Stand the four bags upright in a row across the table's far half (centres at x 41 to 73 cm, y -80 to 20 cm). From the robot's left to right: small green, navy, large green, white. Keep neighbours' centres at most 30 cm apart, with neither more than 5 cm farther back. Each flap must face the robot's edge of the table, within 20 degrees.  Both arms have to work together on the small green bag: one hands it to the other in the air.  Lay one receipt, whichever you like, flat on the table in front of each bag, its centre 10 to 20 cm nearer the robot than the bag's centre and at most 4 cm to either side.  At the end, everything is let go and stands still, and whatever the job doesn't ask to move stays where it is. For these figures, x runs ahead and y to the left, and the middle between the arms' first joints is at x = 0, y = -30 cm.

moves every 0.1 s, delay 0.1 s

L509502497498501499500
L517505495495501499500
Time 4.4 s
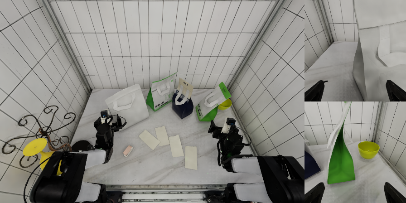C550 R600671351521516596598498479094 L435669360480521596598503520094

L534510489491503498500
L546512485487503497500
L554514481484503497500
L556517479482503497500
L556520475480502499500
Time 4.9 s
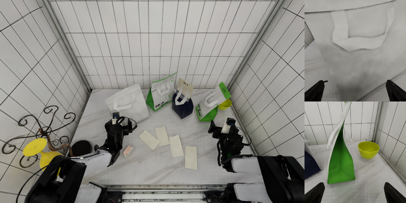C550 R600671351521516596598498479094 L458673355493534594600502507094

L554523471479502500500
L554522468479502501500
L553524467479501502500
L552525465479501503500
L551523463480501504500
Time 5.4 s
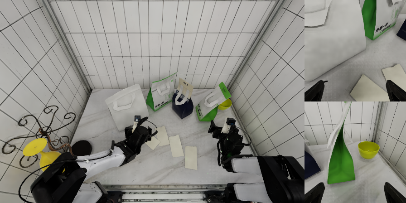C550 R600671351521516596598498479094 L490679343507557582600499492094

L549519461481500506500
L549517460483500507500
L547516459484499508500
L544516457486499508500
L542514456487498509500
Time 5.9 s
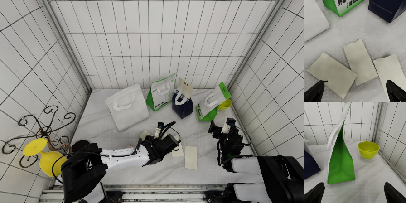C550 R600671351521516596598498479094 L515683329512571569599499484094

L543513456489498509500
L543512455490498508500
L542513454491498507500
L538513455493497506500
L536512458494497505500
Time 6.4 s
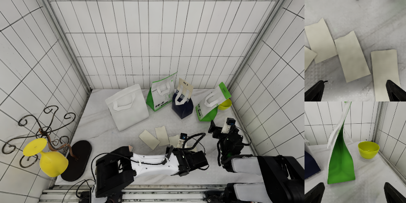C550 R600671351521516596598498479094 L541686311514578561598499480094

L528511464496496505500
L521510470497496505500
L511509479498496505500
L504508485499496505500
L496507492499497505500
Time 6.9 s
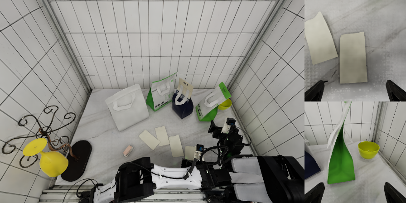C550 R600671351521516596598498479094 L555688299515581557598496481094

L492506496500498505500
L491505498500498506500
L491505499500499506500
L491505499500499506500
L492505499501499505500
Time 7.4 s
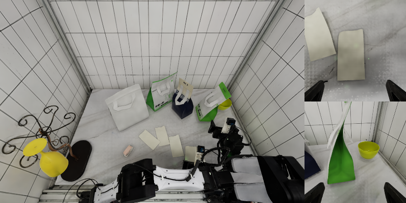C550 R600671351521516596598498479094 L554689299513581557598497483094

L493505499501499505500
L495503500501500503500
L497500501
L499498502
L499498502
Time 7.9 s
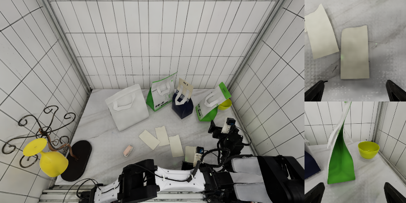C550 R600671351521516596598498479094 L553690298510582557599500483094

L499498502
L499498502
L499499501
L500499501
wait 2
L501508506
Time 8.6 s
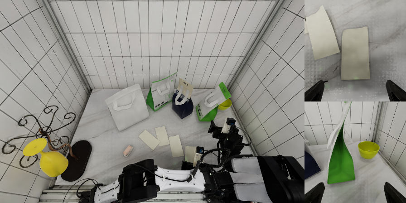C550 R600671351521516596598498479094 L553690298510581558599500483094

L502517511
L503525513
L504530513
L503531511
L502529508
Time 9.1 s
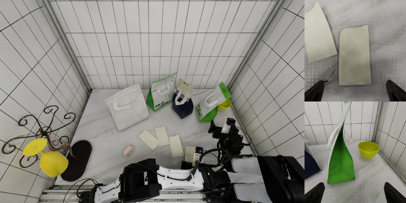C550 R600671351521516596598498479094 L553696301510581558598500483094

L502521505
L503516504
L498519501497501502500
L494525498495501505500
L492526497494501506495
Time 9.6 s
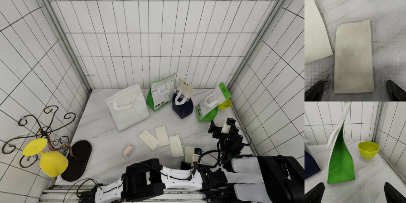C550 R600671351521516596598498479094 L553701301510581558598501482093

L493524497494501506495
L494518498495501504492
L494517498495500504492
L493517498495500504492
L493517498495500505492
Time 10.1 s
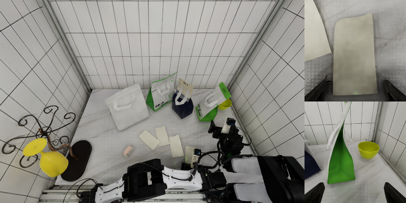C550 R600671351521516596598498479094 L554702300510582557598501481082

L492517499495500505492
L492517499495500505492
L492516499496500505492
L491516499496500505492
L491516498496500505492
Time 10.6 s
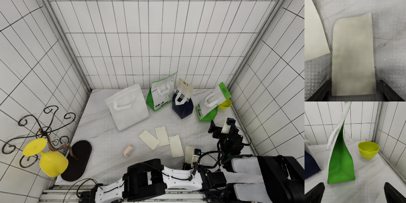C550 R600671351521516596598498479094 L554703300511582557598500481068

L491516498496500505492
L491516498496500505492
L491515498496500505495
R494504500497499501500 L495496499499500502495
R487508500494497501500 L499478500501499500506
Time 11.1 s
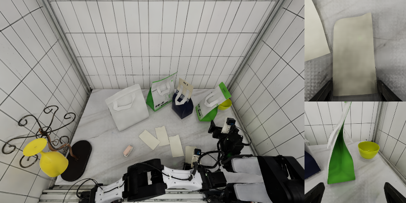C550 R599672351520518596598498480094 L554703300511582557598500481065

R474515500487495503500 L491468503500496500500
R465520500481494504500 L484459506499494500500
R459525498475494505500 L467456513497487498500
R457533493469494505500 L453453519496481496500
R458539485465495503500 L438456522496475495500
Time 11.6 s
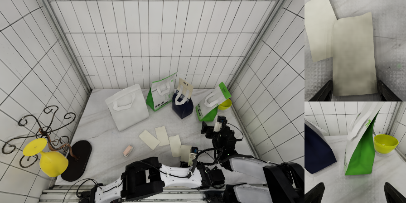C550 R581676352505538592600500494094 L541697304498585553599507493065

R458540479462496502500 L429464522496472495500
R459536473462497501500 L426472520496470496500
R461532469462498500500 L425477518496470496500
R463532463461498498500 L427478518498470495500
R464532458460499496500 L427478518499470495500
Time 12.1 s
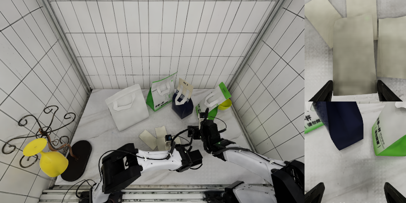C550 R560683347494571570600503505094 L509692313477588542595511529065

R464527453460498495500 L427478519500471496500
R464523450460498495500 L427480519501472497500
R468519449463499494500 L426483519503473499500
R471517449464500494500 L426484519504474501500
R478514452469501493500 L426485520506475502500
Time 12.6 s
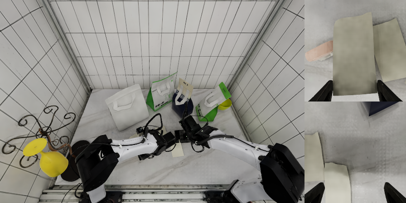C550 R543688335493591540599503512094 L480690320463588529579514559065

R483511457472502493500 L425486521507477504500
R491508464478502494500 L425487523509478505500
R495506471482502494500 L426488526510480506500
R501504479487502495500 L429490533512482504500
R504503485491502495500 L432492538514485503500
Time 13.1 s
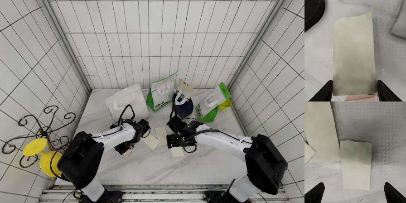C550 R536689326496598519599502511094 L445691327449585512550518585065

R506502489494502496500 L436494542516488501500
R505502491495501496500 L439495545517490501500
R504502492495501496500 L446497543517493501500
R504502492496500497500 L451500541516495502500
R504502494497500497500 L464508533513499503500
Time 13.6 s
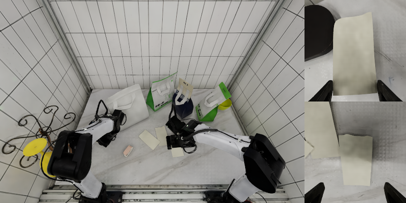C550 R536690325498599516599501510094 L421695337448585512533507594065

R504502496498500498500 L474514527511500504500
R503501497 L486512522510502504500
L492509520510502504500
L495499518510501504500
L497494516509501503500
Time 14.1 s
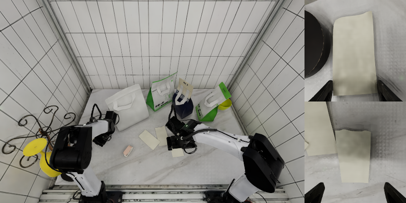C550 R537690323499599514599499510094 L417702340447583516534504594065

L497493512506500502500
L497492510505500502500
L497492509505500502500
L497492509505500502500
L497492508505500502500
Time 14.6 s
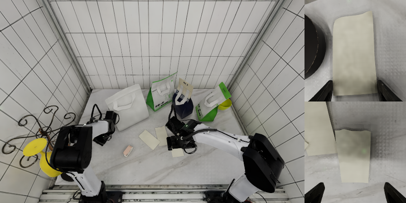C550 R537690323499599514599499510094 L417702342447583518534502594065

L498493506504500502500
L498493505503500502500
L498494503
L499495502
L499495502
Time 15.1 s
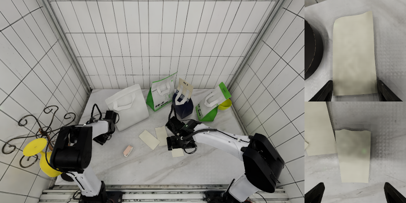C550 R537690323499599514599499510094 L416701343445582519534501594065

L500496502
L500497501
L501498501
hold
hold
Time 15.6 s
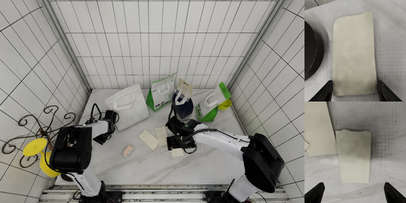C550 R537690324499599514599500510094 L416701343445581520534500594065

hold
R500509500 L500502500
R500518500 L500505500
R501527500 L502493500500500500517
R500531500 L503481499499500500517
R499526501500499500500 L514472495498504497512
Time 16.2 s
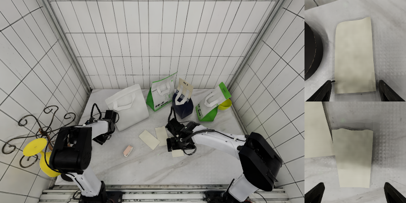C550 R538698323500599513599499510094 L416698343445581520534499594081

R497520503 L525467494497507495500
R497514503 L546472487493514491500
R498511503 L563481481489519488500
R501510498499499499500 L573490482484521486500
R504511495497499498500 L576495485481521486500
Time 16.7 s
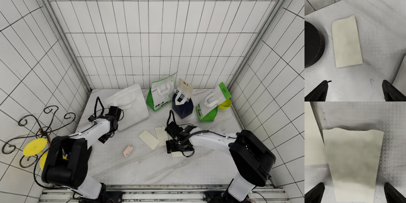C550 R537702324499599514599499511094 L435686342457586527553499585082

R505510494496499498495 L575499495480520487500
R505509494497499498495 L575506498478519489500
R505509494497499498492 L573513499477518491500
R505509494497499498492 L573515500478518493500
R505509494497499498492 L572515501480519493507
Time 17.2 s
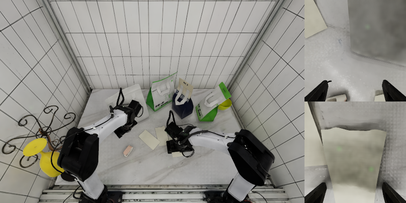C550 R537702324499599514599499511084 L462684347472594522572505570082

R505509493496499498492 L572515501482521492507
R505509493496499498492 L567514500483520492506
R505509493496499498492 L563514500485520492500
R505509493496499498492 L554513498487517493500
R505509493496499498492 L546514496488515494500
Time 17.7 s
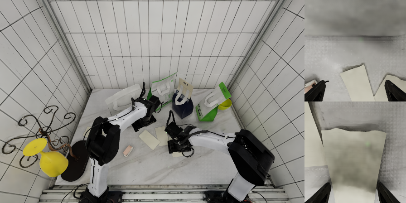C550 R537702324499599514599499511070 L488686354487597518587503549090

R505508493496499498492 L535514493489512496500
R505509493496500498492 L527514492490510497500
R505509493496500498492 L517513490491506498500
R505508493496500498492 L510513489492504499500
R505508493496500498495 L506512490493502499500
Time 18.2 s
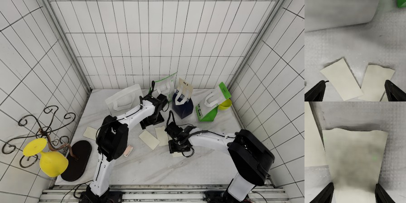C550 R537702324499599514599499511063 L497686355492599515592501540090

R506508493496500498495 L506512490493502500500
R506508493497500498506 L506512490493502500500
R506508493497500497500 L506512491493502500500
R505508493497500497500 L505511492495501500500
R505508493496500498500 L503507494496501500500
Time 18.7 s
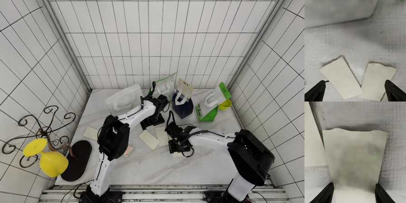C550 R537702324499599514599499511063 L498689353492599511592503538090

R505508493496500498500 L502502497
R505508493496500498500
R505508493496500498500
R505508493496500498500
R506508493496500498500
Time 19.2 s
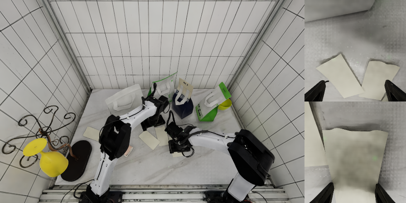C550 R537702323499599514599499511063 L498690353493599509592504538090

R506508493497500497500
R503493497498500499500
R501477500500500500500
R504466502500497500500
R508456504500495501500
R520457512501488503500
R533463517501483504500
R550475520501476502500 L510500499500503499500
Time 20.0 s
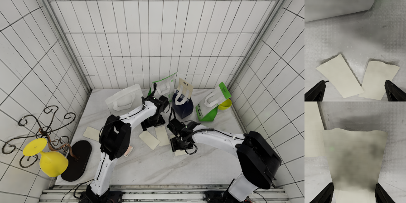C550 R545693327498599512598500520063 L498690353493599509592503538090

R558483520501471501500 L520501498500506498500
R558489516501468500500 L533502496500510497500
R553491514502467500500 L540503494499512497500
R541494511503468502500 L536503493499511497500
R533496510503470503500 L527502494499509498500
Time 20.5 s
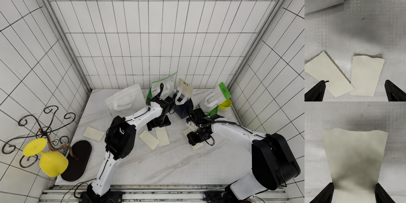C550 R569693333497600508588499547063 L511690352497599511597500526090

R520505508504476503500 L513501495498505499500
R511513509505481504500 L505500498
R503517506504487503500
R499517507504492503500 L499501498
R497508509505496503500
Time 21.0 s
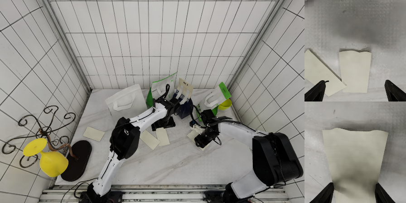C550 R574700333494600507578500562063 L514690351498599510597500523090

R497500510505498503500
R497496510504499503500
R498495508503500503500
R498495506502500503500
R498495505502500502500
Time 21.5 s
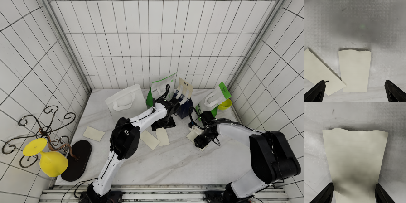C550 R573701334493599509577500563063 L514690351498600510597500523090

R498495505
R498495505
R499495505
R499495504
R500496503
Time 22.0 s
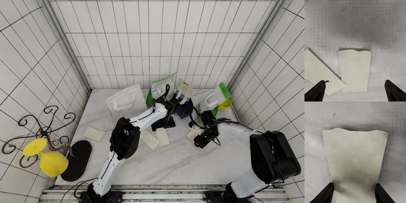C550 R573700335492599510577500563063 L514690351498600510597500523090

R500497501
R500498501
R500498501
R500498501
R500498501
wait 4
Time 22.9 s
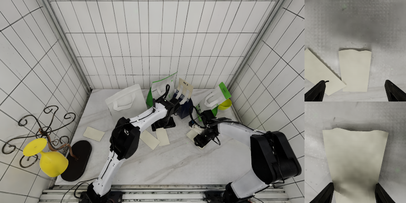C550 R573700335492599511577500563063 L514691351498600509597500523090

hold
R500503499500500500508 L500508502
R500505499 L499517504500501500500
R501492501500501500519 L500525505
R501480501500501501519 L502529507501502499500
R506461510501505504511 L503525508502502498500
R511448518502509507500 L503520509503502497500
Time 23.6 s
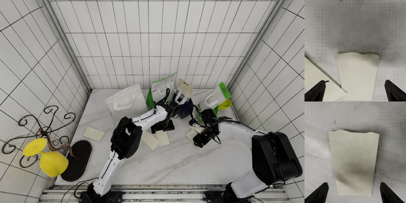C550 R574692339490598515579499561081 L513700350496600507598502520090

R519443524501514510500 L503512509503501497500
R523444524500517512500 L503508509503500497500
R526448523500518514500 L502509507501500498500
R526451523500519515500 L499513502499500500500
R527457525500519516500 L497513501498499501495
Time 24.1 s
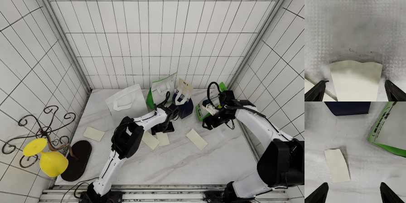C550 R585666353482594529590503544081 L514703351497600508598501519090

R527461529500519516500 L497513500498499501495
R526466533501519518495 L497512500498499501492
R525468536503519519495 L495512500498499502492
R522471538504518521492 L494512500498499502492
R521473539504517523492 L493512500498499503492
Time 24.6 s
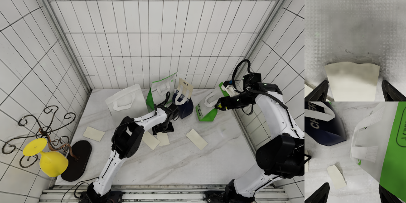C550 R601644369474585547596518519073 L515703351499600508598499519077

R518476540505514524492 L493512499498499503492
R515478540505513525493 L493512499498499503492
R511484536504510523493 L493512499498499503492
R508487533504508521495 L493511499498499503492
R504493525503506518500 L494511499498499503492
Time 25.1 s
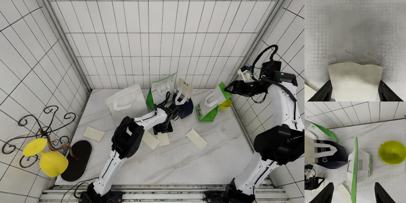C550 R608633382466572560593537509063 L515703351499600508598499519065

R502498520501505515500 L494511499498499503492
R500503515500503511500 L493511499498499503492
R500506513500501507500 L493511499498499503495
R500510509499500505500 L493511499498499503506
R501511509499500504500 L493511499498499503500
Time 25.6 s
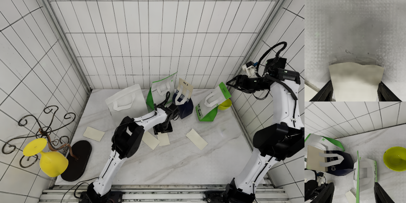C550 R608629385461567563589546506062 L515703351499600508598499519064

R502512509499500503500 L493511499498499503500
R502512509 L493511499498499503500
R502511508 L493511499498499503500
R502507506 L493511499498499503500
R501502503 L493511499498499503500
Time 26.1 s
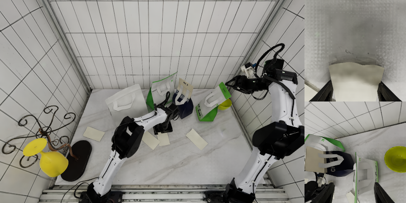C550 R609632387459567562587548505062 L515703351499600508598499519064

L493511499498499503500
L494511499498499503500
L493511499498499503500
L493511499498499503500
L493511499498499503500
L501502501500499502500
L509493503502499500500
L515485506
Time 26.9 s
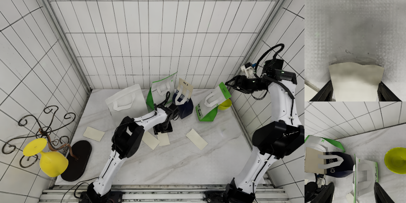C550 R609632387459567562587548506062 L515703351499600508598500519064

L520478508502500500500
L514469508502503500500
L505461503502506500500
L486460499500513500500
L473462500500518499500
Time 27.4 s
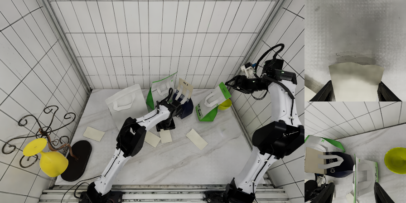C550 R609632387459567562587548506062 L517700353497600506599502515064

L459461499500523498500
L450457501502526495500
L446456504504528493500
L448459505505530492500
L449465505506531493500
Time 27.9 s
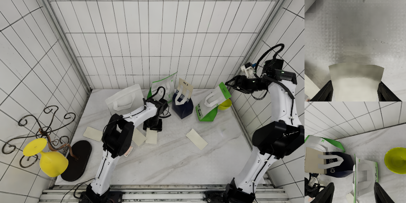C550 R609632387459567562587548506062 L491694350495600499599504485064

L448469504506532495500
L448474500507533495500
L448477498508534495500
L454483494509532493500
L461488493510529491500
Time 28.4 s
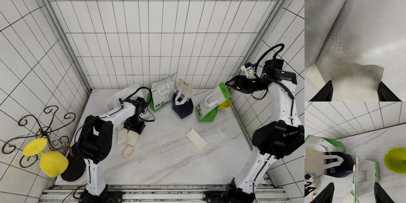C550 R609632387459567562587549506062 L465693343496600497588502453064

L473496494511524490500
L483502496512521489500
L495507503512516490500
L502510510513511491500
L507507517513507492500
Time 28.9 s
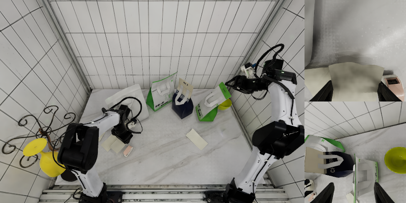C550 R609632387459567562587549505062 L456700336501600497579497438064

L509503519512504493500
L509496520511503494500
L509493517509502495500
L508492514508501495500
L508492512507501495500
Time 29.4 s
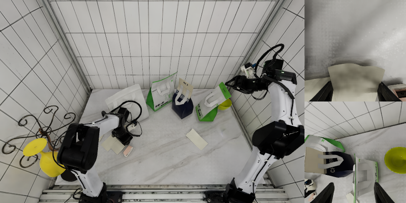C550 R609632387459567562587549505062 L456703337503600501577498436064

L507492512507501495500
L508492512507501495500
L508492512507501495500
L508492512507501495500
L507495512507501495508
L508497512507501495500
L507485513508500495518
L507472514509499494518
L507460518516495492512
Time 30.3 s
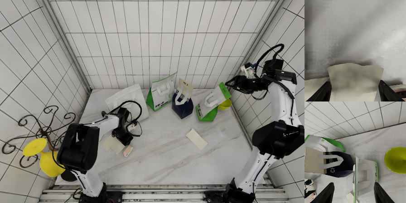C550 R609632387459567562587549505062 L456702338504600502577498436081

L506449523523491489500
L505443527531486485500
L505445530535483483500
L504449531537483481500
L505449535539483480500
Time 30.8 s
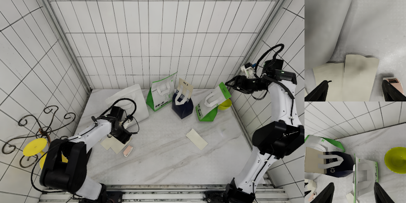C550 R609632387459567562587549505062 L455691340511595528585505447081

L504445537541484480500
L503440539543485480500
L501437541545487481500
L498434541547488482500
L495431541548488483500
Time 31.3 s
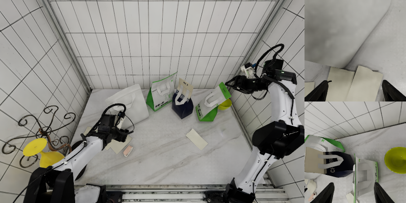C550 R609632387459567562587549505062 L452682347517573567595507469081

L493427540549489483500
L490423539549489483506
L488420537549489482506
L487419532547491483506
L487422527544492483500
